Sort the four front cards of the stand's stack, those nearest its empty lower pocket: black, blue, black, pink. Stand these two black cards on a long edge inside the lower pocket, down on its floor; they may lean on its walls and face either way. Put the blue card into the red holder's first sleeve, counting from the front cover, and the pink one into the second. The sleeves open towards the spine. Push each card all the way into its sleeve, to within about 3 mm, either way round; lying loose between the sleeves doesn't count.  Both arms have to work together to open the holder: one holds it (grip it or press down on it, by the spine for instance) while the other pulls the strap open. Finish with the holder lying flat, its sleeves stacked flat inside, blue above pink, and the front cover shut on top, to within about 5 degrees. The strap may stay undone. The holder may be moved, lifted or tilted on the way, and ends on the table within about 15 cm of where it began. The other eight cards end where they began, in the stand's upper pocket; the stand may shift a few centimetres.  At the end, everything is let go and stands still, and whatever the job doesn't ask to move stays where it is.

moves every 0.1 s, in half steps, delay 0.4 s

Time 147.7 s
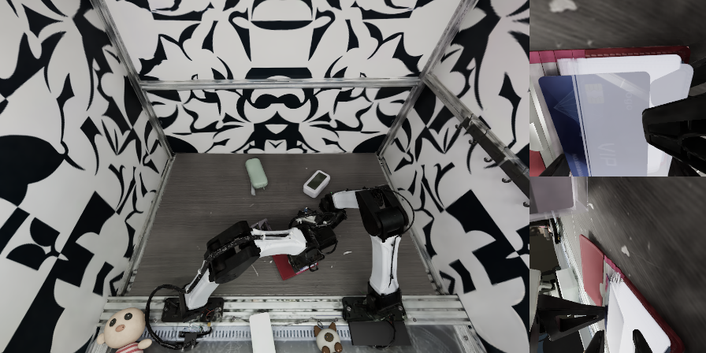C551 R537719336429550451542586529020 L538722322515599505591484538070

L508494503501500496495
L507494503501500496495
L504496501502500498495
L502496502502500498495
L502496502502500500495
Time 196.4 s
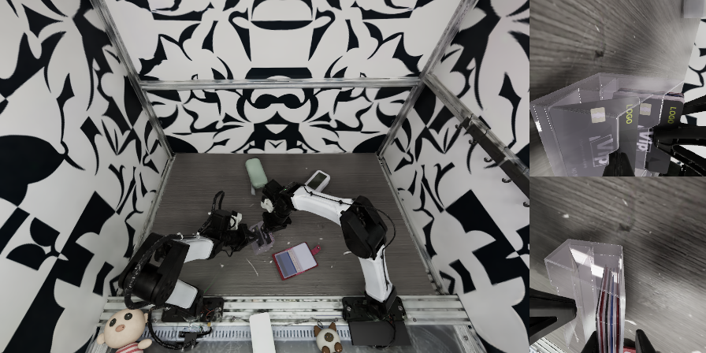C551 R502712350466593486586537535024 L491715345577558528555419520000

R504498512
R504498512
R504498512
R504498512
R503498510
R503500506
R502502502
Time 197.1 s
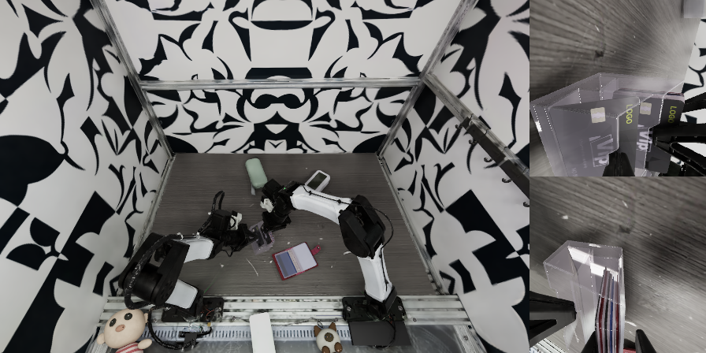C551 R502713350466593485586537535024 L491715345577558528555419520000

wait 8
R503502504
R501500506
R501500508
R501498508
R503496508
R503492508
R505490509
R505488509
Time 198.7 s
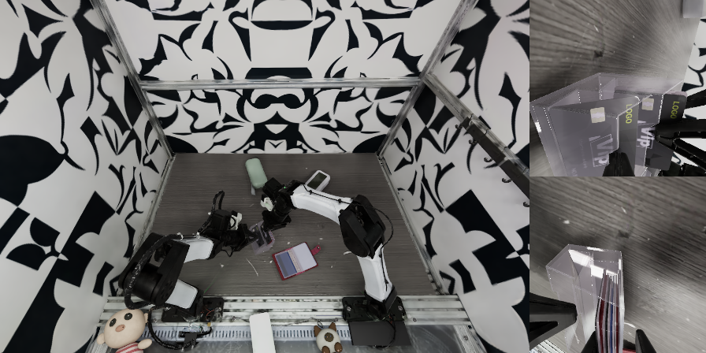C551 R502712351466593486586537535024 L491715345577558528555418520000

R507490507
R507490505
R507492503
R505492503
R504494501
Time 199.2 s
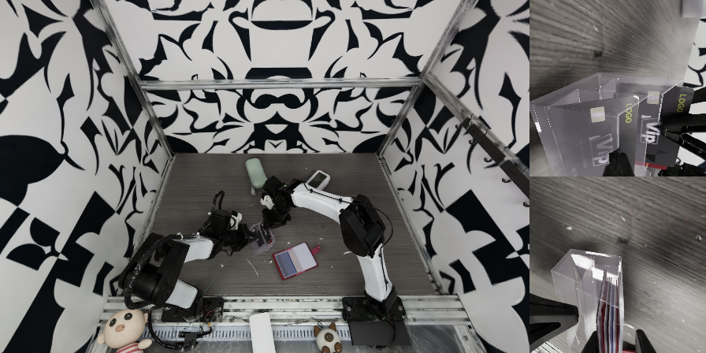C551 R502711353465593487586537535024 L491715345577558528554418519000

R502494502
R503496504
R502496502
R502496502
hold
hold
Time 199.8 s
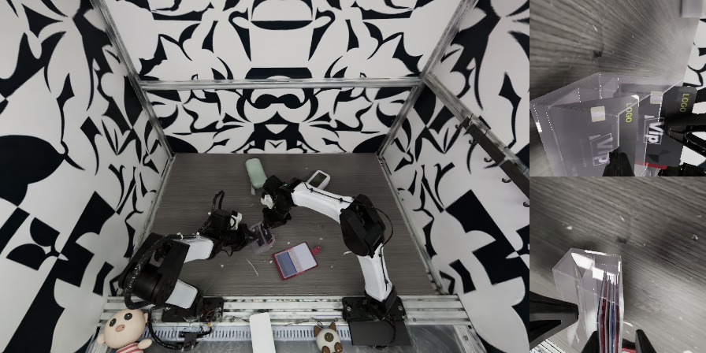C551 R502710353466593487586537535024 L491715345577558528554418519000

hold
hold
hold
R500502500
R498506498
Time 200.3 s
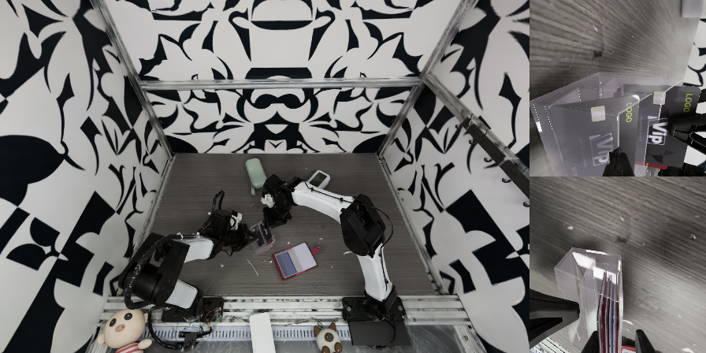C551 R503710353466593487586537535024 L491715345577558528554418519000

R497508496
R497510494
R497510494
R497510494
R499510494
R499510494
R499510494
R499510494
R499510494
R499508494
R499506496
R501504496
R501504496
R503502495
R503502495
R504502497
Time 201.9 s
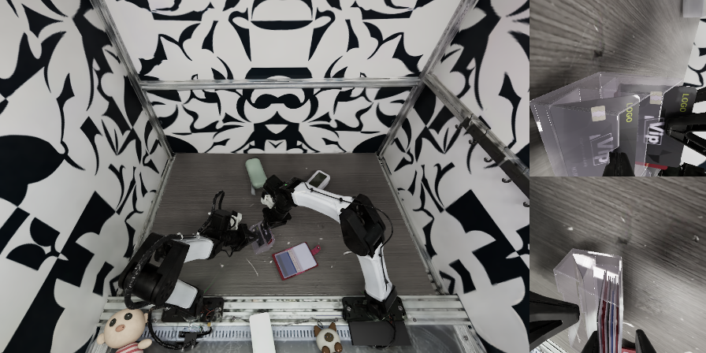C551 R502711353465593487586538535024 L491715345577558528554418520000

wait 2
R502500498
R502498498
R504498497
R504496497
R504494497
R504494499
R506492499
R506490499
R506490499
R506490499
R506490499
R506490499
R506490499
R506490499
R504492499
R502492500
R500492502
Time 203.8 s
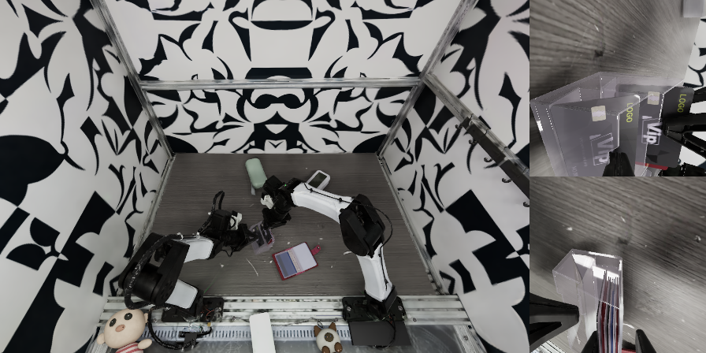C551 R502711353465593487586537535024 L491715345577558527555419520000

R500492502
R500492502
R498492502
R499494504
R499494504
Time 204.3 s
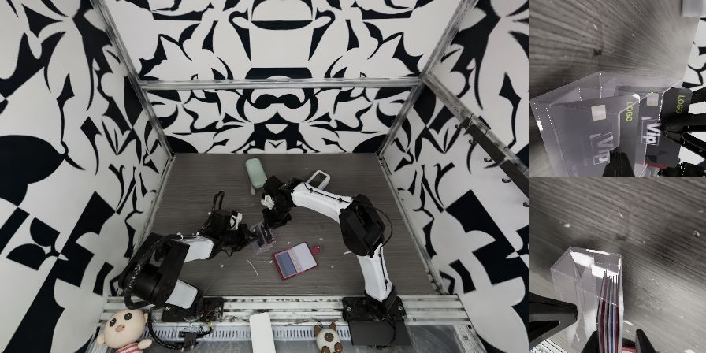C551 R503711352466593486586537535024 L491715345577558527554418520000

R498494502
R498494502
R498494502
R499494504
R499496504
R499498504
R497498505
R497498505
R496498503
R496498503
R496498503
R499496504
R501492504
R503490504
R505488505
R507488505
R508490503
R508492503
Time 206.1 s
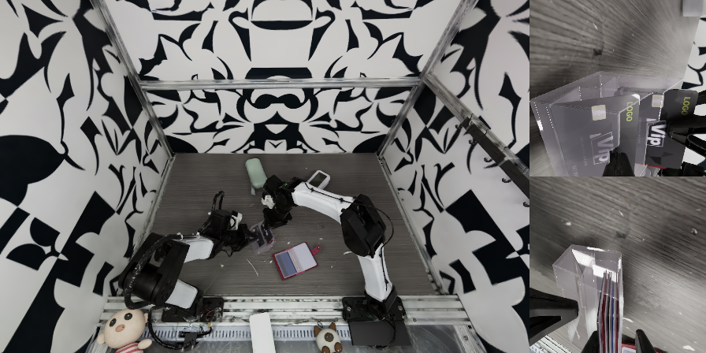C551 R503710352466593486586537535024 L491715345577558527554418520000

R510492501
R508496499
R501498496
R495500493
R493502493
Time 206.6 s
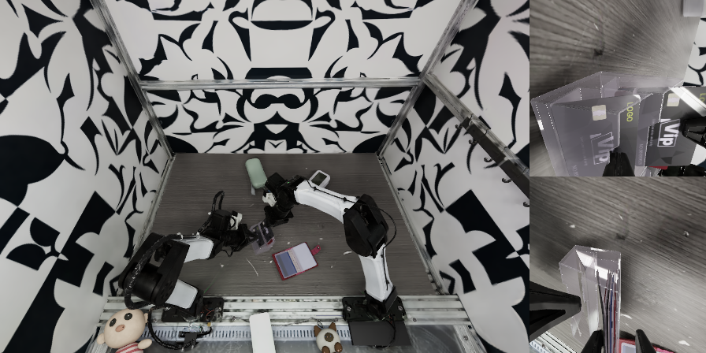C551 R504708354465593487586537535024 L491715345577558527555419520000

R493500493
R493502493
R491502493
R491502493
R493502497
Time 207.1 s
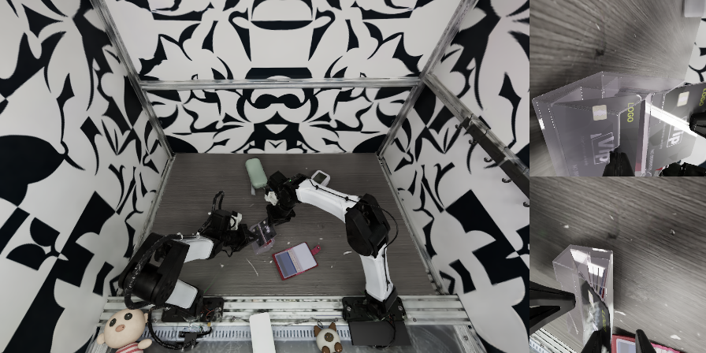C551 R506707355466593488587536534024 L491715345577558527555419520000

R493502497
R493502497
R494502499
R496502499
R498502498
R498504500
R498502500
R498504500
R498504500
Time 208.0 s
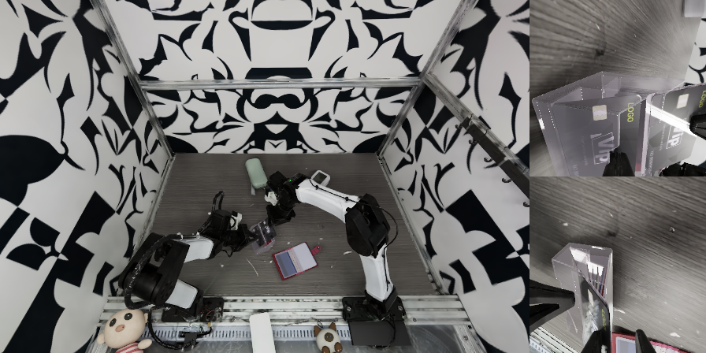C551 R506707354467593487587536534024 L491715345577558527555419520000

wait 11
R500500498
R498500498
R497500496498500498492
R495498497500500498492
R495498497500502498492
R498498498499502496495
R496496499499502496495
R495494497
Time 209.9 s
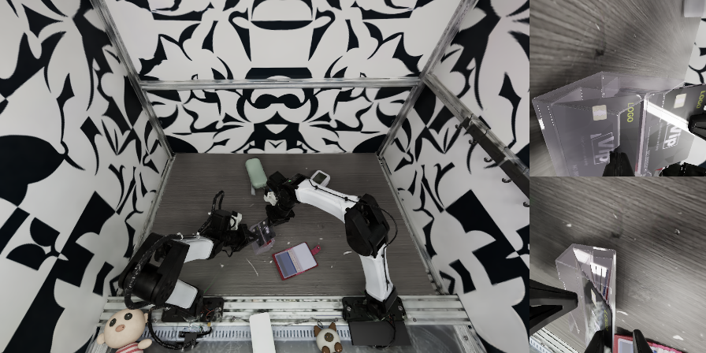C551 R505707354466593487586537535019 L491715345577558527555419520000

R495494497
R495490497
R496490499500504498492
R498488500502504498492
R502490502
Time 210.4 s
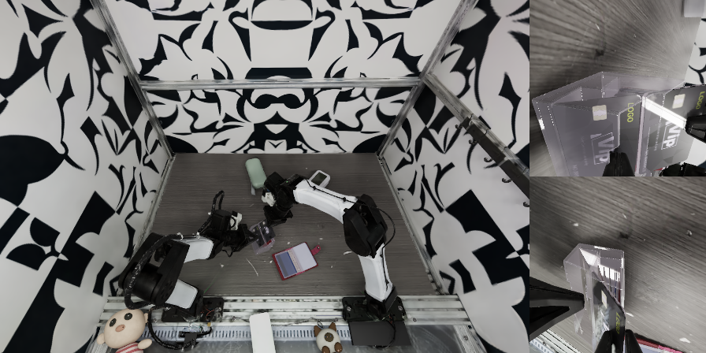C551 R503707353465593486586537536009 L491715345577558527555419520000

R505492505
R505492505
R505492505
R505492503
R505494503
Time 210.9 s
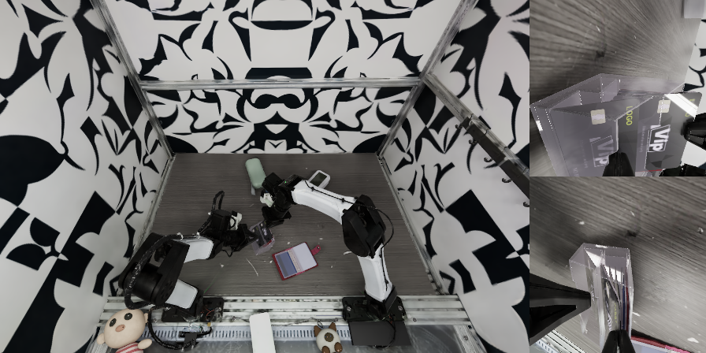C551 R502707352465593486586538535001 L491715345576558528555419520000

R502494502
R502494502
R502494500
R500496500
hold
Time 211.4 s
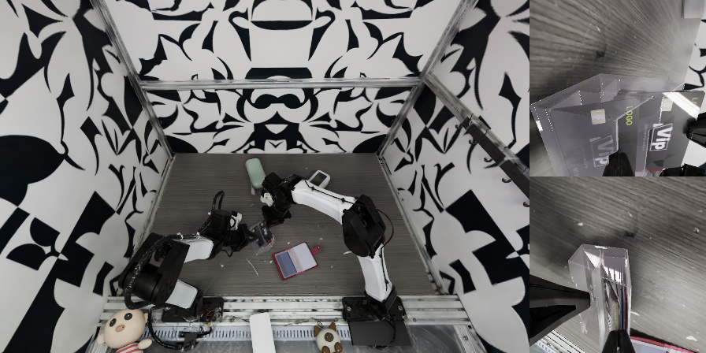C551 R502706352466593486587537534001 L491715345576558528555419520000

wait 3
R502492502
R504488501
R507482503
R509480505
R507482503
R505484503
R503486504
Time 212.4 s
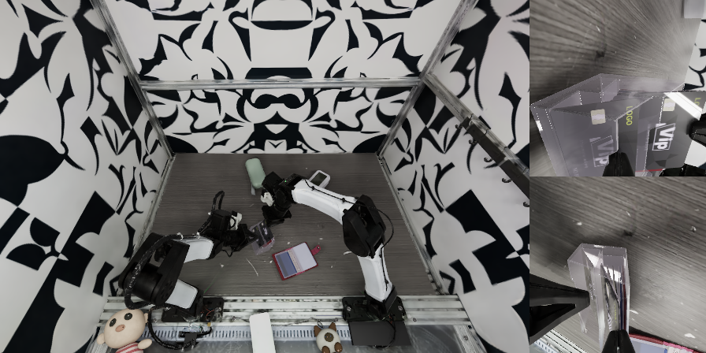C551 R502706353467593486587536534001 L491715345576558528555419520000

R503486504
R503486506
R501486506
R501488504
R499492504
R498496502
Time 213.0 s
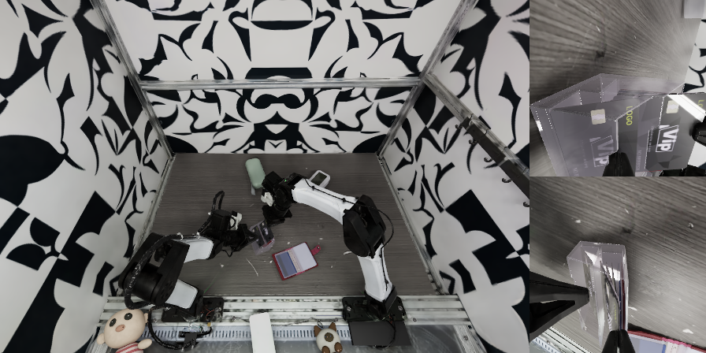C551 R503705352468594486587535534001 L491715345576558528555419520000

R498498500
hold
hold
R502490502
R507480505
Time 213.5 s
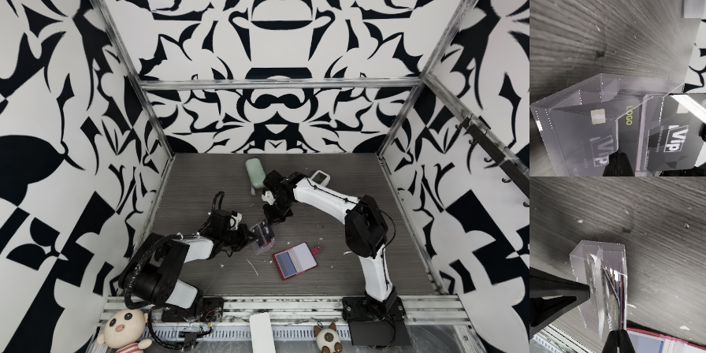C551 R503703353467594487587535535001 L491715345576558528555419520000

R511468504 L505478503
R512460502 L507456509
R510452499 L507428509
R508450497 L508406511
R507468493 L505430505
R506486489493500497500 L500466500
R508502489493500495500 L499498494493500505500
R505506491493500497500
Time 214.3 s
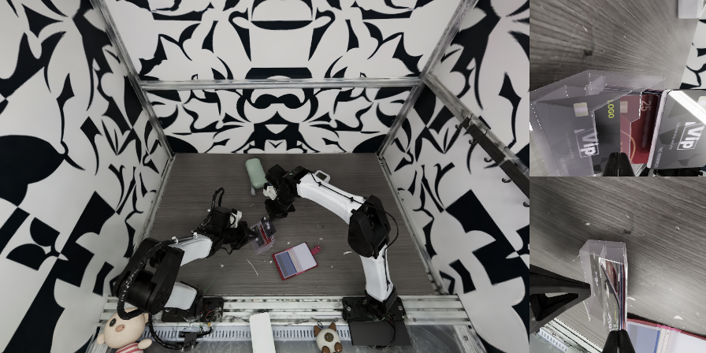C551 R505696355466593489586536535001 L491709346577558528554419520000

R503508493 L503492504
R501508496 L503488510
R501508496 L505488509
R499508496 L503492508
R500508498 L503496504
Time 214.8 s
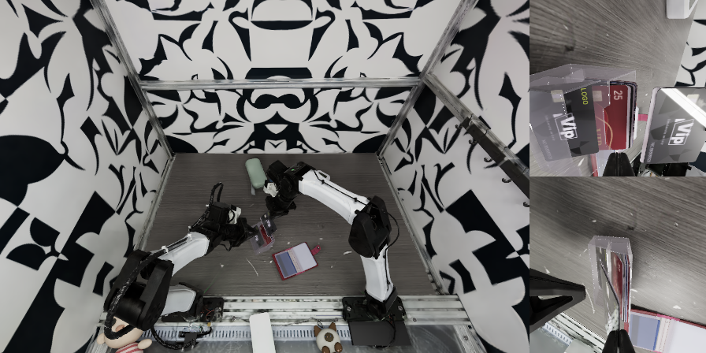C551 R505692354466593488587536535001 L491704345576559526555419522000

R500508498 L501498504
R500508498
R500508498
R500508500
R500508500
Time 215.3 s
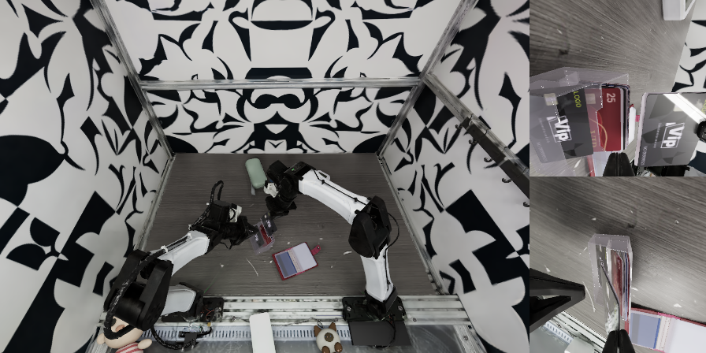C551 R505692354466593487586536535001 L491703346576559527555419521000

R500508500
R500508500
R500508500
R500508500
R500506500
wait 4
R503500493499500504500 L493494497515508504500
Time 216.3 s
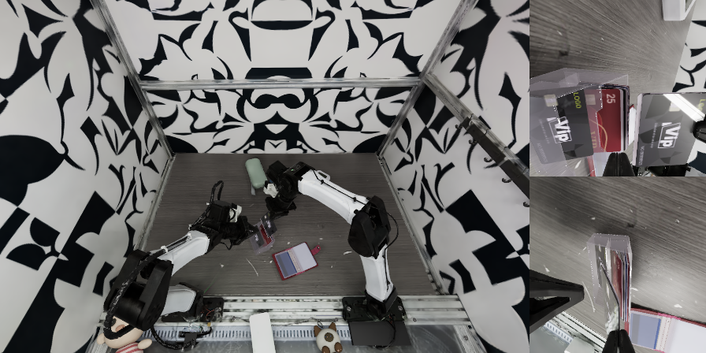C551 R505693354466593487587536534001 L491703346576559527555419521000

R504500489497500508500 L487490494527518508500
R508498485496500513500 L484486488538524511500
R504482485499500518500 L483486480541528514500
R498464488504498524500 L484492474541528516500
R494454489504498528500 L485502468539528518500
R494456489504498530500 L487508464539528518500
R496462488504498528500 L488512461537528521500
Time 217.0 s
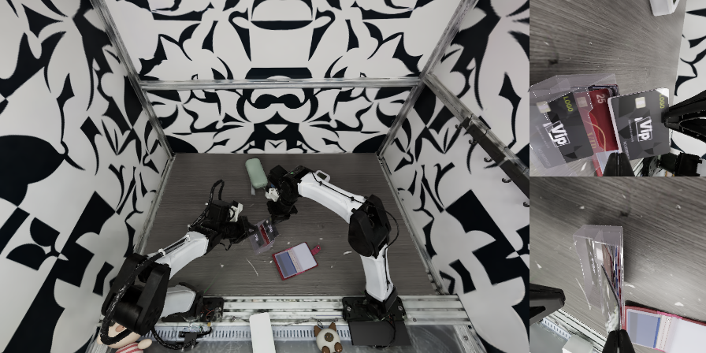C551 R507698351467592481587538531001 L491700346576558529559419504000

R498466488504498526500 L492512463539530520540
R494464489504498528500 L494512462539530520540
R494462489504498528500 L494514462539530520540
R494462489504498528500 L494514462539528520540
R496462488504498528500 L496514462539528520540
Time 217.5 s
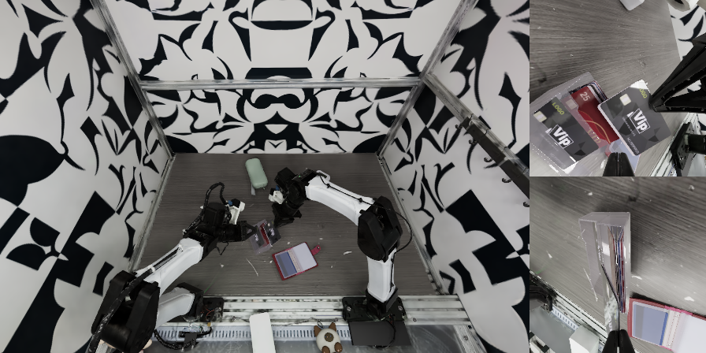C551 R509697348458588478583547529001 L490696343577555532564428471007

R496462486502496528500 L497514464539528520525
R496464486502496526500 L497514466539528520509
R496464486502496528500 L497516466539528520500
R496464484504498528500 L499518466539526520500
R498464484504498528500 L499518468539526520500
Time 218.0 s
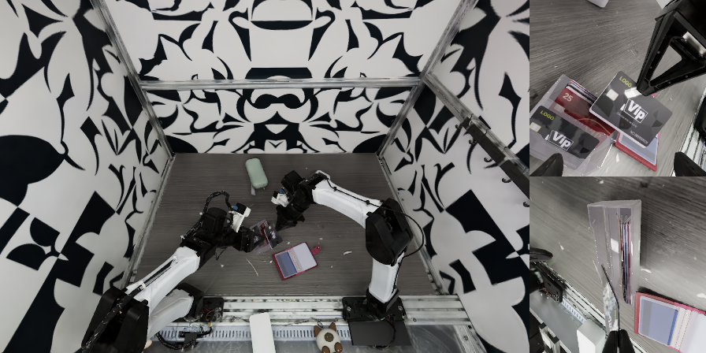C551 R510697344449582475578557527001 L491694338578554533561448441085

R493462493505498523500 L496520476527518516500
R493464495505498521500 L498522486526516514500
R495466493505498521500 L502528490527518516500
R497468490505498519500 L504526489524516515500
R495466495507498517500 L506522497526516512500
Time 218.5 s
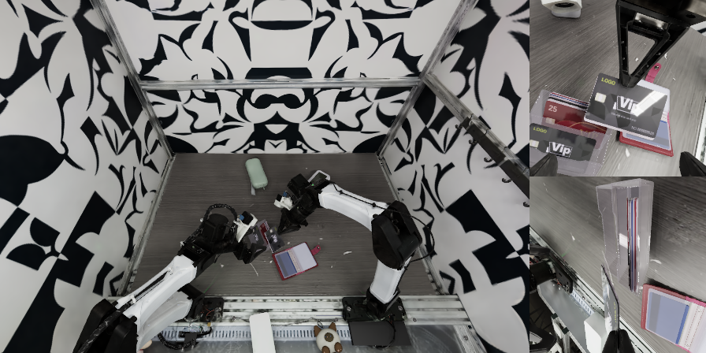C551 R512696341441576471572565524001 L493693333579552533552473419090

R492466499508498515500 L507520503530516512500
R494468501508498513500 L507522503528516510500
R496472501508498511500 L504518501521512507500
R496472501508498511500 L500512500513506504500
R496476501507498509500 L498510498506502501500
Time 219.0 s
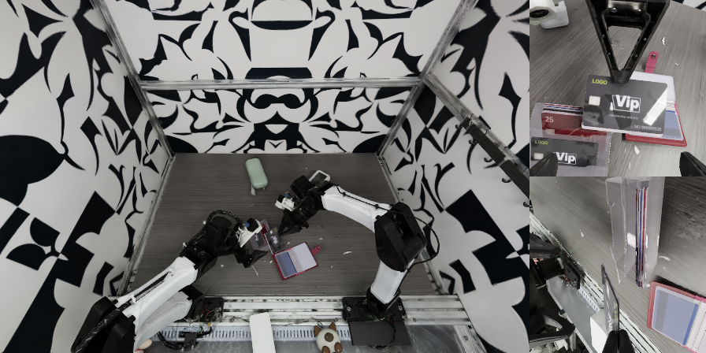C551 R512696339437572470568570523001 L495695332578553533544490411090

R498484500505498505500 L497512496
R498496500 L495514497
L495514495
L495514495
L498506498
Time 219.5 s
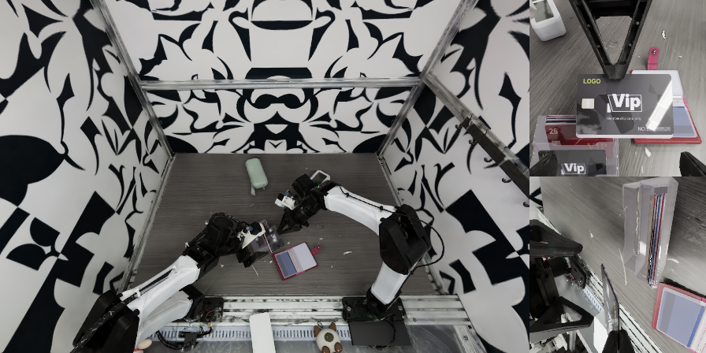C551 R511692339434569472564572526001 L496695333579552533538502408090

hold
hold
hold
hold
L504504499
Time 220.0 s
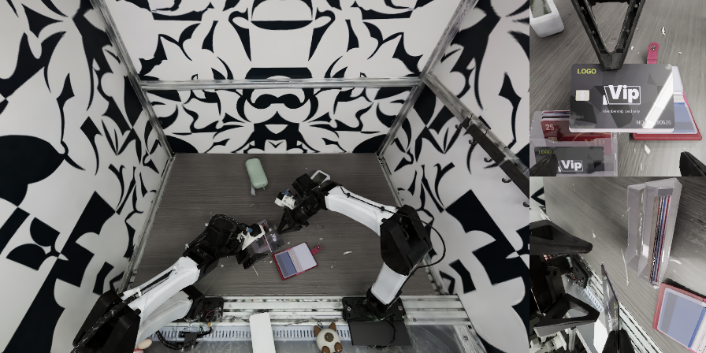C551 R511692339433569472564572526001 L495697332578553533538501408090

L510506501500502500500
L514510500
L516512502
L512506502
L508502501
L502500502
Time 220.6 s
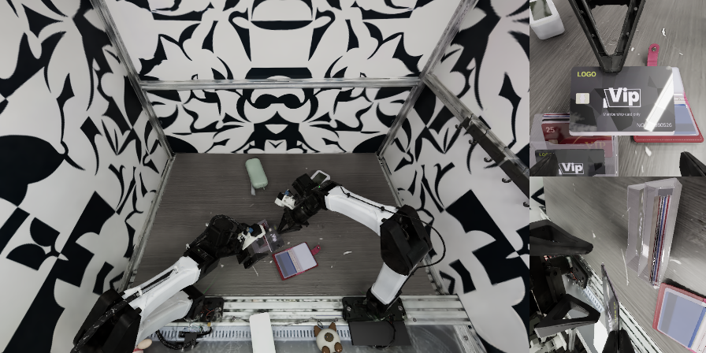C551 R511692339433569472564572526001 L496698333578552533538502407090

hold
hold
hold
L508500501
L512496502
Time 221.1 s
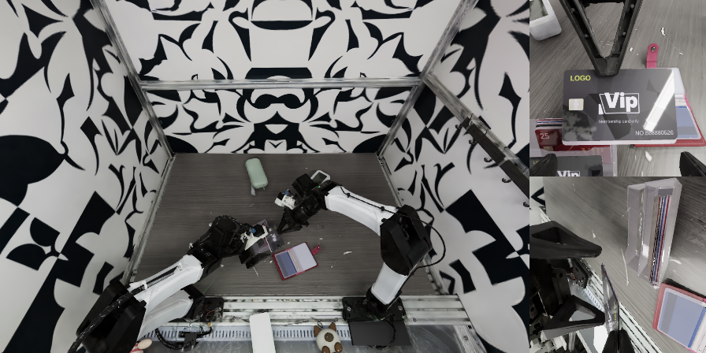C551 R511692339433569472564572526001 L498699333579552533537503407090

L517492504
L518484510
L520476513
L523470517503500495500
L521468517505500493500
